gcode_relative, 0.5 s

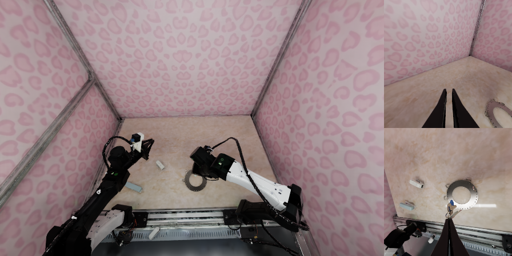R 194 -71 183, 33 31 -89, -15 -92 -37, 1. L 327 174 261, 81 -57 -12, -57 -82 2, 11. Camera -101 -45 888, 63 0 -77, -2 -100 -1

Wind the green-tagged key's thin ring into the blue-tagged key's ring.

T1 G91 G1 X-13.5 Y-1.4 Z-21.3 A-10.0 B7.4 C15.7 S0.0
T2 G91 G1 X-0.2 Y-0.9 Z-0.5 A0.0 B0.2 C-0.2 S10.8
